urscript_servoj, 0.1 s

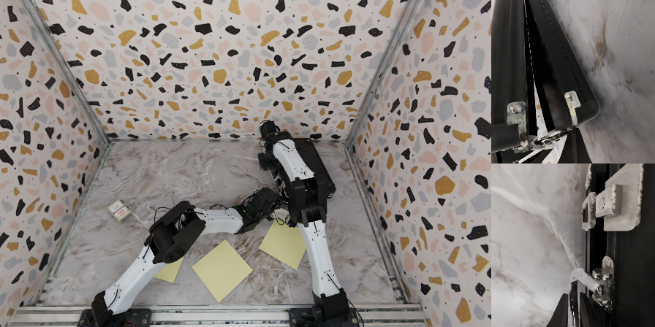R joints 14 149 140 -65 6 3, 554 -180 54, 31 -3 -95, 17 -98 8, 10. L joints -56 143 98 17 -12 85, 407 -210 37, 66 -58 -47, -35 31 -88, 0. Camera -125 -54 887, 64 -2 -77, -1 -100 2
servoj([0.2530, 2.5980, 2.4454, -1.1284, 0.1048, 0.0472]) # right
rq_move(231) # right
servoj([-0.9693, 2.4951, 1.7017, 0.2936, -0.2011, 1.4811]) # left
rq_move(255) # left

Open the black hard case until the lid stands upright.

servoj([0.2222, 2.4968, 2.4132, -1.0883, -0.0024, 0.0904]) # right
rq_move(255) # right
servoj([-0.9714, 2.4906, 1.7056, 0.3052, -0.1775, 1.4747]) # left
